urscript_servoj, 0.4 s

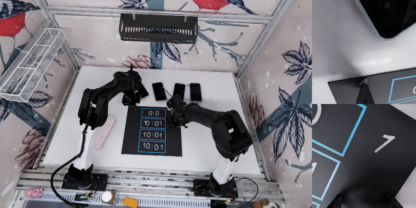R joints 30 106 62 -30 1 1, 327 -119 16, 23 12 -97, 47 -88 0, 63. L joints -19 135 110 -63 9 -18, 425 122 18, -3 -14 -99, -3 -99 14, 0. Camera -113 -13 872, 55 1 -83, 5 -100 2
servoj([0.5206, 1.8499, 1.0876, -0.5307, 0.0247, 0.0246]) # right
rq_move(83) # right
servoj([-0.3358, 2.3534, 1.9264, -1.0981, 0.1558, -0.3157]) # left
rq_move(255) # left

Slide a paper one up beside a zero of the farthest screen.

servoj([0.5248, 1.8916, 1.0608, -0.5344, 0.0250, 0.0365]) # right
rq_move(81) # right
servoj([-0.3349, 2.3520, 1.9153, -1.0925, 0.1548, -0.3187]) # left
